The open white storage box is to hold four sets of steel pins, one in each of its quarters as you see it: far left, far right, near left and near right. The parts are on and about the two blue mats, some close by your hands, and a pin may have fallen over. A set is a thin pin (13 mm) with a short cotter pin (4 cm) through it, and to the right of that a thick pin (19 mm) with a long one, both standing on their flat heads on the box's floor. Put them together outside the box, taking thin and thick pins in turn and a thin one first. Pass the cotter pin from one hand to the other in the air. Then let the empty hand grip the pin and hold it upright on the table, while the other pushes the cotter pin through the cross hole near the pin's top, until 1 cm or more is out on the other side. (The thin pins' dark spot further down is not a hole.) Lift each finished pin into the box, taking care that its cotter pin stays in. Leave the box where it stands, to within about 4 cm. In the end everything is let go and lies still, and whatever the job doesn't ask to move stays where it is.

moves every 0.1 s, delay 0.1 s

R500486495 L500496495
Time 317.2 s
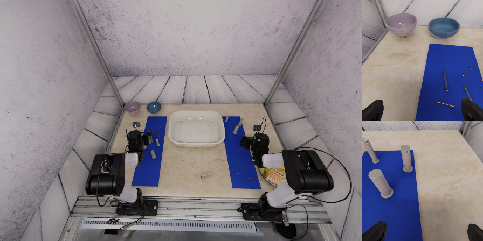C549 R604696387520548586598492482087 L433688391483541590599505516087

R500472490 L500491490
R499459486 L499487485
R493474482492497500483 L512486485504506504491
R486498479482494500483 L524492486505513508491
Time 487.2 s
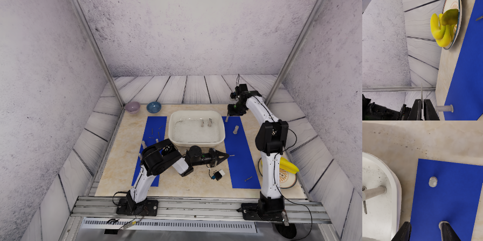C549 R578685424487592537599509513032 L558683348599502513498600500002

R497509523507480499500
R496506519507481500500
R497507518507482500500
R497508515506485500500
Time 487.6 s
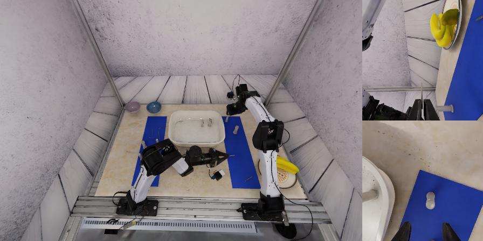C549 R578688431482591538595506532032 L558683348599502513498600500002

R498509513505487500500
R497508512505487501500
R497506512506487501500
R498507511506488501500
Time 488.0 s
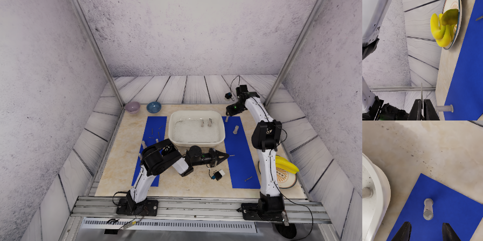C549 R578691433478590538590503544032 L558683348599502513498600500002

R498507510506488501500
R497507509505491501500
R497508507503494502500
R497507505502496502500
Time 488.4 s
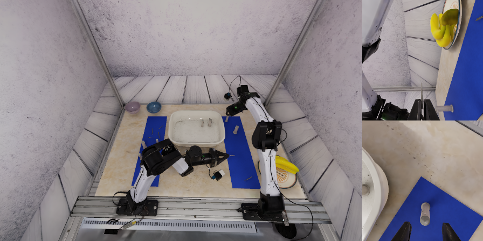C549 R578692435476589539585500552032 L558683348599502513498600500002

R498507505501497502500
R498505505501498503500
R498505505501499503500
R499503503
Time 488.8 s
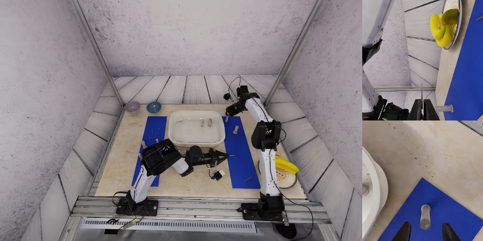C549 R578693435474589539584501555032 L558683348599502513498600500002

R499499503
R499499502
hold
hold
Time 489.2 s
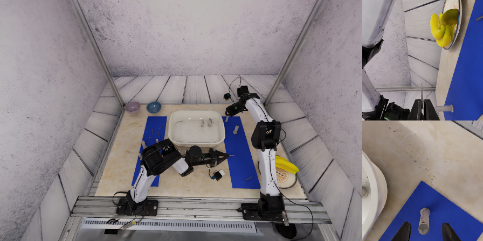C549 R577693436472587540584501555032 L558683348599502513498600500002

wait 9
R501503496500493500500
R502506493500485499500
R502510493500486500500
R501512495500489500500
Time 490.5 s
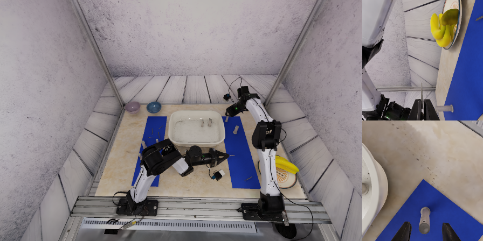C549 R578694435470587538580501560032 L558683348599502513498600500002

R498515496499493500500
R496511498500495500500
R496509501501497500500
R496509501
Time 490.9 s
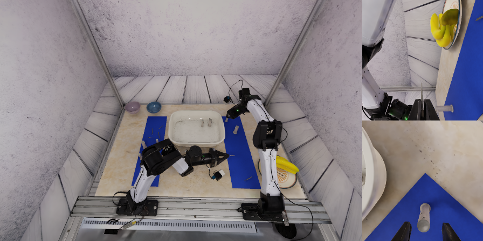C549 R579697434469588536577502564032 L558683348599502513498600500002

R497507502
R497504502
R497500504503498501500
R497498503502498501500
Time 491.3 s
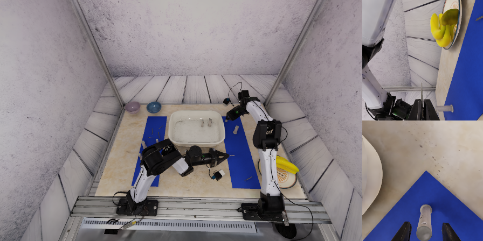C549 R579701433469588535577502564032 L558683348599502513498600500002

R497496503
R497496502
R497495502
R497495502
R497496502
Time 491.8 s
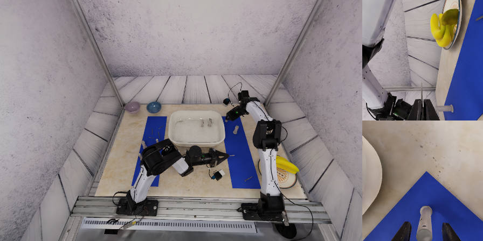C549 R578702433468588535576502565032 L558683348599502513498600500002

R498496502
R499496502
R500497502
hold
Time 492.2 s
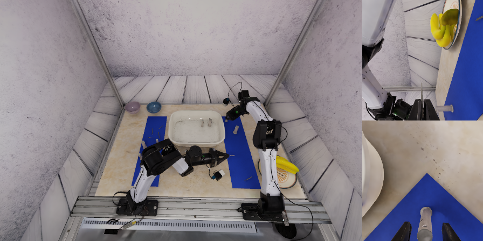C549 R578701434467588535576502565032 L558683348599502513498600500002

hold
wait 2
R500501500500500500492
R500501500500500500492
R500501499500500500484
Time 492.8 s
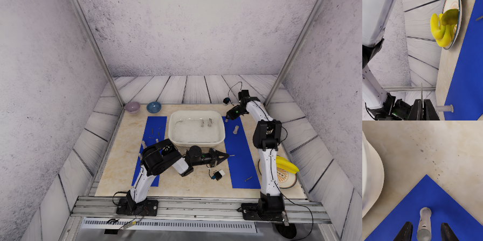C549 R578700434467587536576502565027 L558683348599502513498600500002

R500501500500500500484
R500501499500500500487
R500501500500500500490
R500501500500500500494
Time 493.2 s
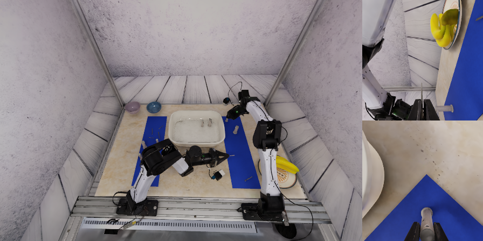C549 R578700434467587536576502566013 L558683348599502513498600500002

R500501500500500500495
R500494500500500500495 L496514499500507501500
R500486500 L491528498500515501500
R499483485500497500490 L490535496500519502500
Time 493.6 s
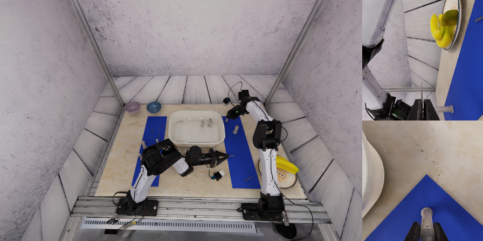C549 R578700434467587536576502566013 L558685348599502511498600500002

R498480471500494500490 L488532497500519501500
R497479457500491500490 L490521493501520499500
R497475464501492500490 L495509491502517498500
R496473467503491500490 L496503492502512499500
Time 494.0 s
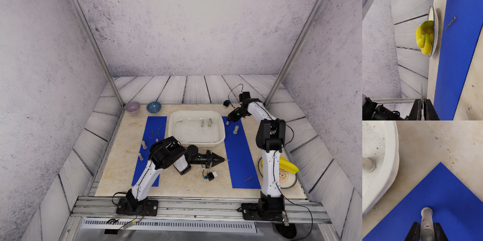C549 R578700425466589531572504569013 L555697349600505496495600498002

R495471468505490501490 L497499493502508499500
R495470461505489501490 L498498495501505499500
R495469472506491501490 L499498498501503499500
R495468473508491501490
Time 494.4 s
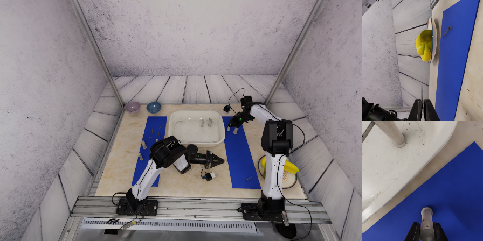C549 R576698412463590525566506575013 L555697347599504489496600500002

R496472470507491501490
R495476459505490501490 L499501501
R496476470505492502490 L499502501
R496476470506492502490 L500502501
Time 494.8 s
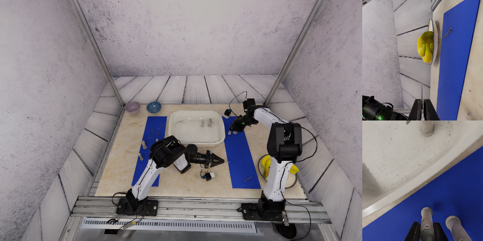C549 R575695401461589523559505581013 L554696347599503488497600500002

R496479467505491502490
R496481457504490501490
R496481467504492501490
R496481467504492502490
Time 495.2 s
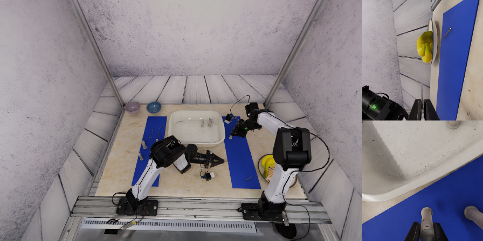C549 R575692390459589522552503585013 L554697347599503488497600500002

R496484463503491502490
R495487454502490502490
R496486464502492502490
R495486464502491502490
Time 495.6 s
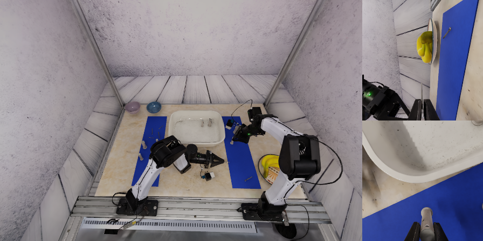C549 R574690379457588520545502589013 L554697347599503488497600500002

R495490460501491502490
R495493451500489502490
R496492460500491502490
R495493461501490502490
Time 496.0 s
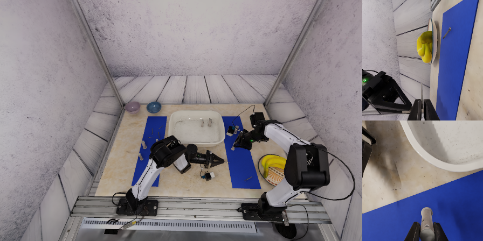C549 R573690367455588517537501593013 L554697347599503488497600500002

R495497458500489502490
R495501449499488501490
R495497460499490502490
R495504464500488502490
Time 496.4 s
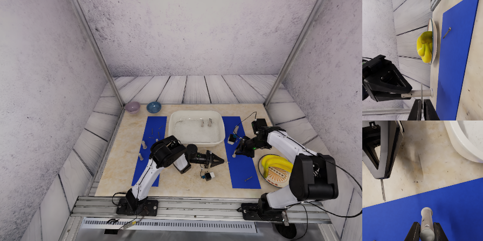C549 R572690356454588513528500596013 L554697347599503488497600500002

R495510468499486502490
R495515466498485502490
R496510474500488502490
R496507484501492502490 L504501499
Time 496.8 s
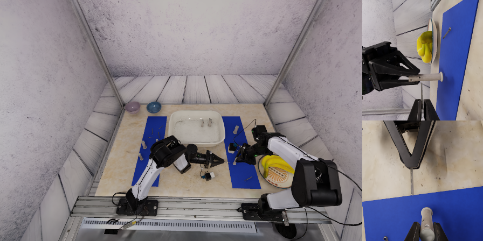C549 R572695347453588506516502599013 L554697347599503488497600500002

R497507491502495502490 L508501499
R497504495501497502490 L508502498
R497504496 L509503497
R497504496 L509504496
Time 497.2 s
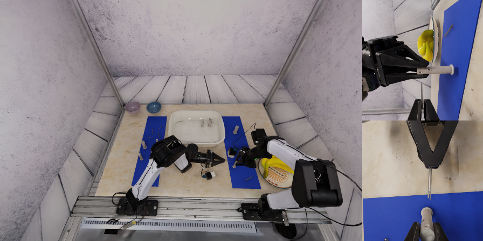C549 R571698345452588505511500599013 L556697348599503488498600501002

R497504495 L508503495
R497504494 L508503495
R497503494 L508503496
R497504494 L507503496
